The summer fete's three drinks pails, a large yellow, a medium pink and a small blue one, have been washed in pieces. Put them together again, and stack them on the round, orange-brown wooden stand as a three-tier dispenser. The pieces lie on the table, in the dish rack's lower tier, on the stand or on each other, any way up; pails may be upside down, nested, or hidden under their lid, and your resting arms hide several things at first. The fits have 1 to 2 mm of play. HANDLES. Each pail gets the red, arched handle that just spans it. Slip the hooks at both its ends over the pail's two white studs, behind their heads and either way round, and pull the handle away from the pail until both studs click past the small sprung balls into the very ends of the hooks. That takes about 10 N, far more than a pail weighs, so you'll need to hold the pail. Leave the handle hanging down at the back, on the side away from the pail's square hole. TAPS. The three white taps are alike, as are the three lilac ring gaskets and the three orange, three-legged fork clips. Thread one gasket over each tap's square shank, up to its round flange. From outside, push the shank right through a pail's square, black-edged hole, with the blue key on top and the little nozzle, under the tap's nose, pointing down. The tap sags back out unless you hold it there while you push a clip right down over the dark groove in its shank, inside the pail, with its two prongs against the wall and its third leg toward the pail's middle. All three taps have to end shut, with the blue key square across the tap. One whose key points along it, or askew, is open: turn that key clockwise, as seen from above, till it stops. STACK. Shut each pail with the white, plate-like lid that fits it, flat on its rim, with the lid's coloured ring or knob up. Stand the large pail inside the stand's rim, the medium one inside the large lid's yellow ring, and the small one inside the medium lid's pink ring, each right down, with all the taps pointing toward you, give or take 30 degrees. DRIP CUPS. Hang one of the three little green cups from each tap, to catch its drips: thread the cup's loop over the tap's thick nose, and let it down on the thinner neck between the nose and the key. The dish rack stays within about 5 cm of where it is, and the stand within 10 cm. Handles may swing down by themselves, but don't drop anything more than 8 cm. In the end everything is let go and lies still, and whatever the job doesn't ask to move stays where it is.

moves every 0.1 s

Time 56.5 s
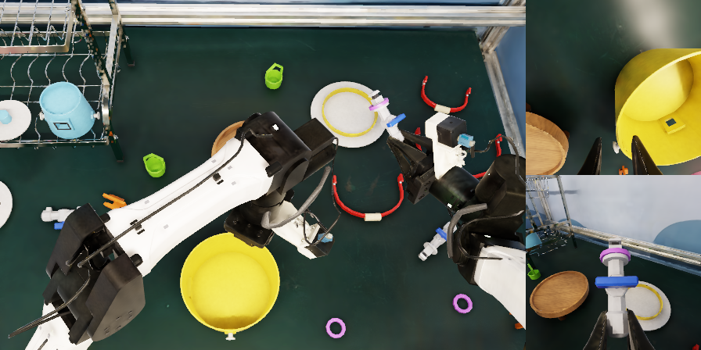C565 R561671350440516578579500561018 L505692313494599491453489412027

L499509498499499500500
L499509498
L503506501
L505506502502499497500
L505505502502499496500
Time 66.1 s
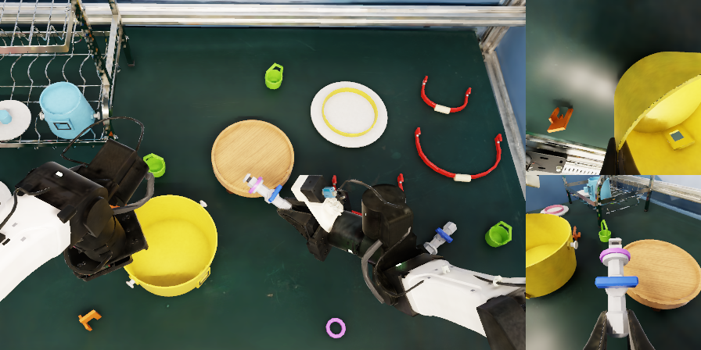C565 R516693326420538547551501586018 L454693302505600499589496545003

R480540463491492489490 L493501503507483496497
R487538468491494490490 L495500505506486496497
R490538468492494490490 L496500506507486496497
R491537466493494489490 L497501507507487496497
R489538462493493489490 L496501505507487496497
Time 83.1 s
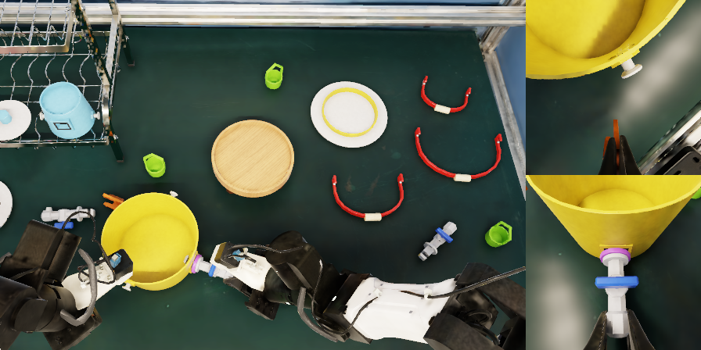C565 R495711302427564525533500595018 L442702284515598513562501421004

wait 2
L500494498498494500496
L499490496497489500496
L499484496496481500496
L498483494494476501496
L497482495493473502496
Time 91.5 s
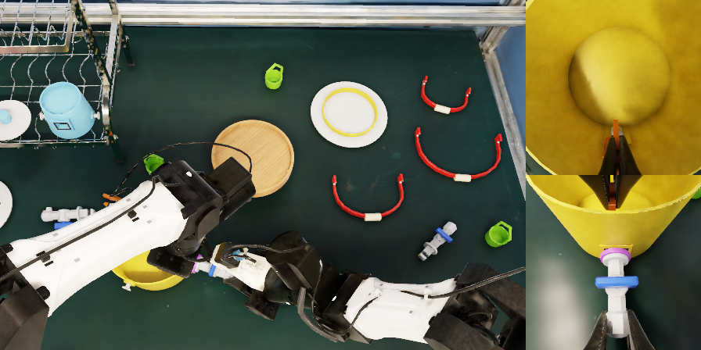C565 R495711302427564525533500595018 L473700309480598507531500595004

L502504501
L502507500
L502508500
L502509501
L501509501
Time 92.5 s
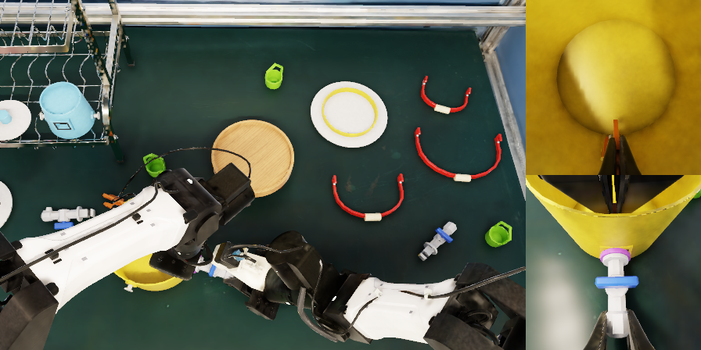C565 R495711302427564525533500594018 L473704310481598508532498595004

L500505499
L500505499
L500504499
L500504499
L500504499
L500504499
L500503499
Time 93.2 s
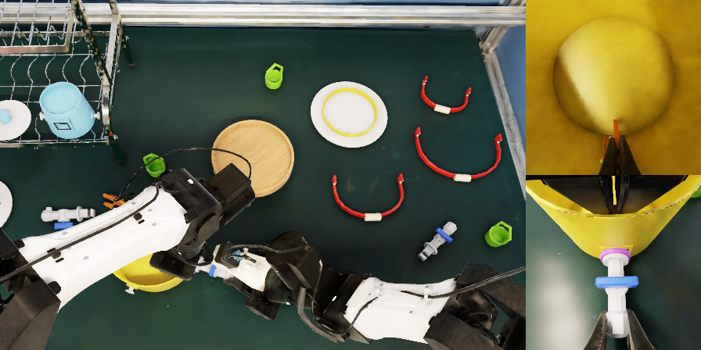C565 R495711302427564525533500594018 L473705310481598508532498595004

L500503499
L500503499
L500502499
L500502499
L500502499
L500502498
L500502498
L500502499
L499502499
L500501499
L501500499
L501500499500500500514
L500500499500500500509
L500499500500500500506
L503497499
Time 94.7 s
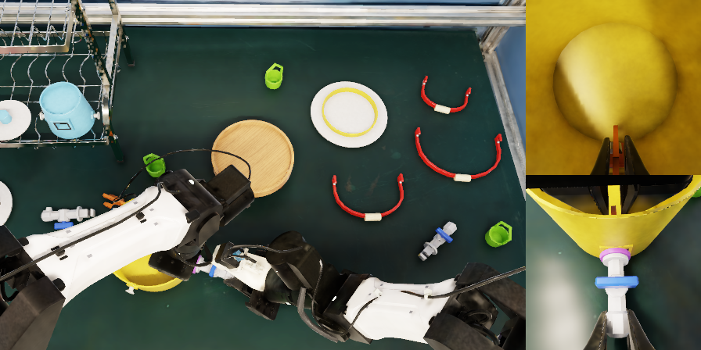C565 R496711302427564525533500595018 L472706310479597508533499595013

L504496499
L504496499
L503496500
R499500501501500501514 L503490500
R499500501501500501514 L503484500
R506494498500500500511 L503475500
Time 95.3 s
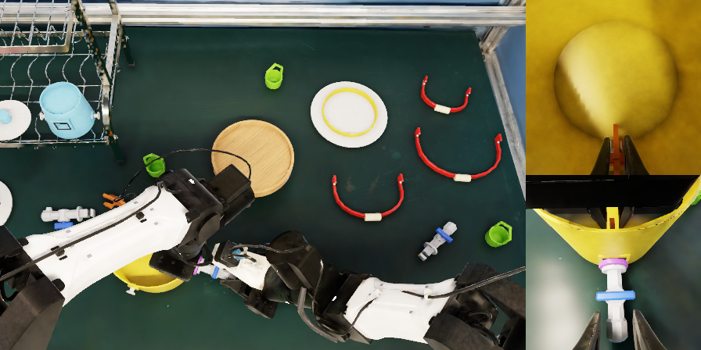C565 R495709303426562526533499594031 L473705309480598507532500595013

R515493493 L501466501
R526488488498500497500 L500461501
R534488485497500495500 L496459500
R529500486495500493500 L494467499
R520512487494500492500 L493475499
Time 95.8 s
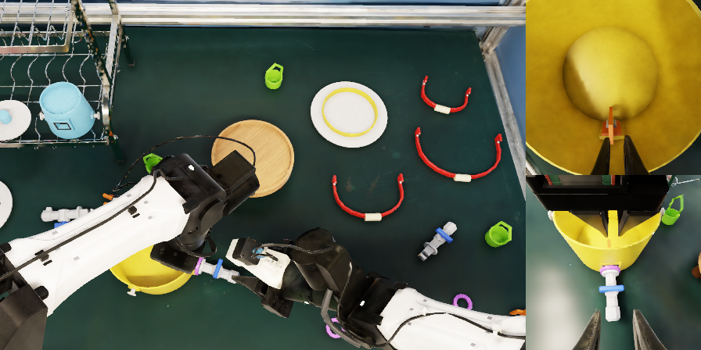C565 R499698302423556529534497594031 L475697310482598506533500595013

R514523489493499491500 L493483499
R513523490493500491500 L495485501
R511520492494500493500 L496485502503500500500
R510519493495500493500 L497485503503500500500
R509516494496500494500 L497486503503500500500
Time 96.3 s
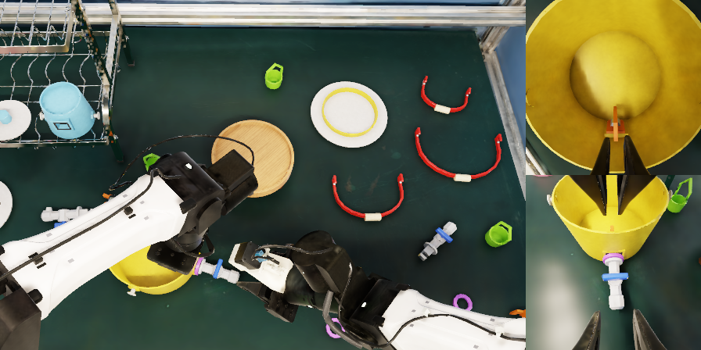C565 R502701300426561527533499594031 L474695309481598506533501595013

R506511496497500496500 L497490503
R504507498 L497496502
R502503500 L497499502
L498501502
L499501502
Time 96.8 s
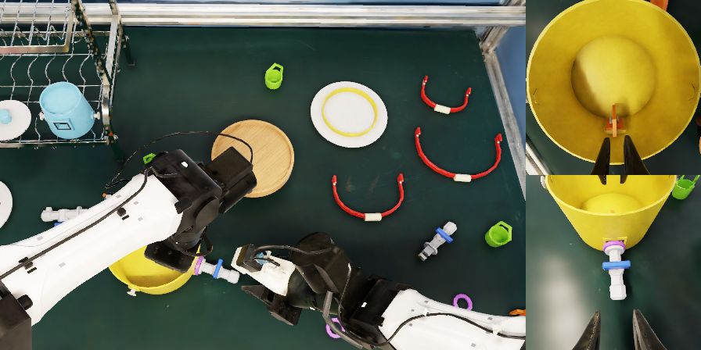C565 R503704299428564525533500594031 L474693309481598507533499595013

hold
hold
hold
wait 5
R509498512502501496500
R519497524505503491500
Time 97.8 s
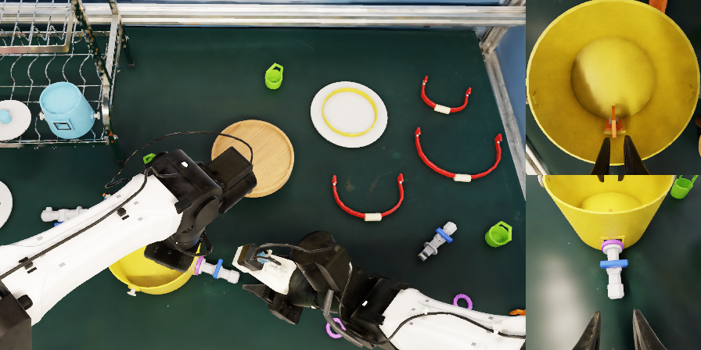C565 R505705301429565526534499594031 L473693309480598508533499594013

R518496523505503490500
R518491526506501489500
R522489529506501487500
R528489536507502485500
R522491526505501488500
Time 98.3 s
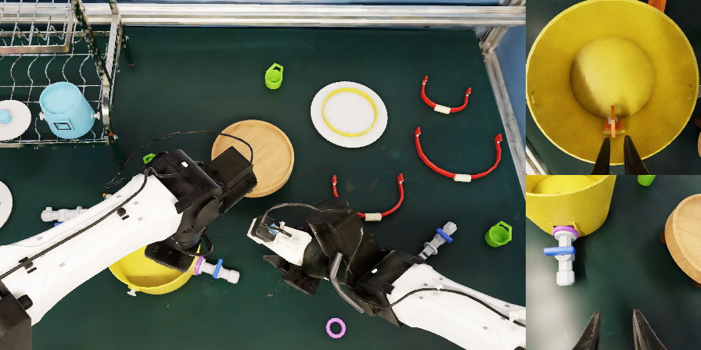C565 R514702313439572534537488592031 L474693310481598508533499594013

R524494523504500486500
R527497524502500484500
R532495531502501483500
R525496523502500486500
R527498520500499486500
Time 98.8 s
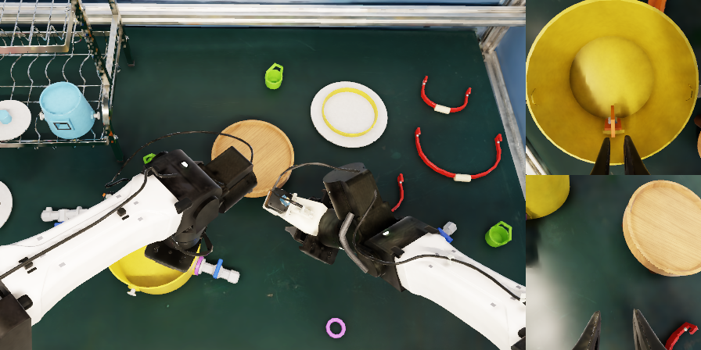C565 R523700324451578538537479591031 L474693310481598508533499594013

R530499520499498485500
R536496527499499483500
R528496520499499486500
R528497516498498486500
R532499515496498486500
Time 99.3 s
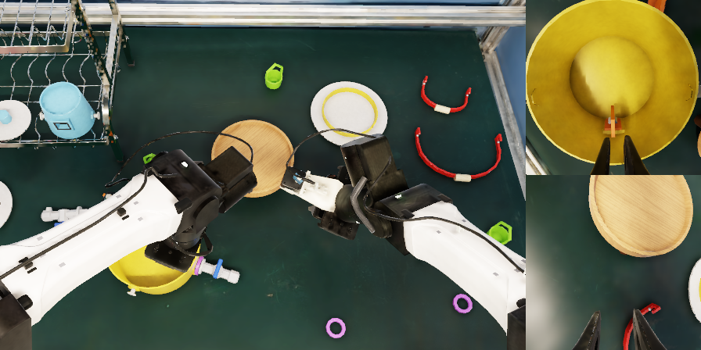C565 R533699334463585538533474591031 L474693310481598508533499594013

R539498521496498485500
R531497516497498488500
R531498513496497488500
R533500511494496487500
R540499516493497486500
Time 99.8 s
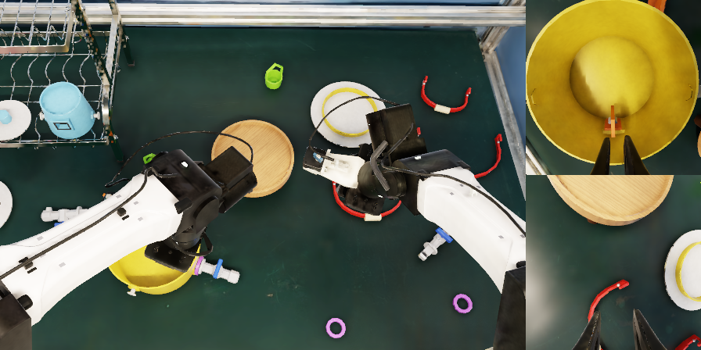C565 R546699343474590535529472592031 L474693310481598508533499594013

R532499512494497488500
R532500508493496489500
R535501506492496489500
R543501509491496488500
R534500505492497490500
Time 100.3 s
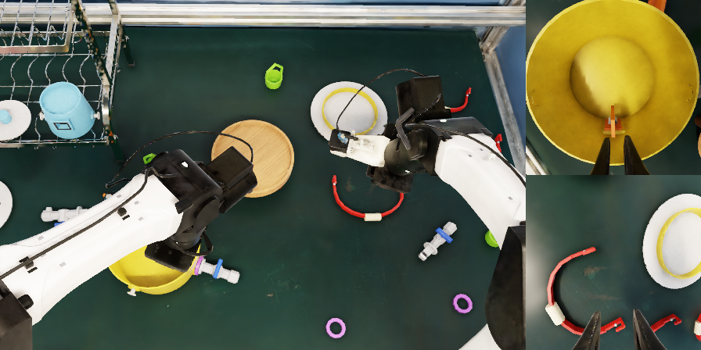C565 R559699350482593531524474593031 L474693310481598508533499594013

R533501502491496491500
R535501499490495491500
R543502501489495491500
R535502498490496492500
R534502495489495492500
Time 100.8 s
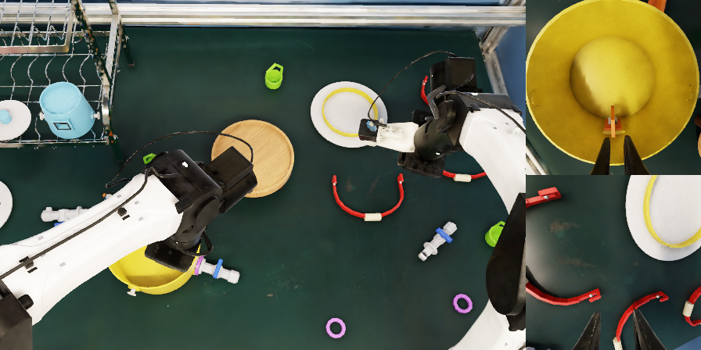C565 R575700356491596525520477595031 L474693310481598508533499594013

R535502492488494493500
R541502494487494493500
R535502492489496494500
R534502488488495495500
R534503485486494495500
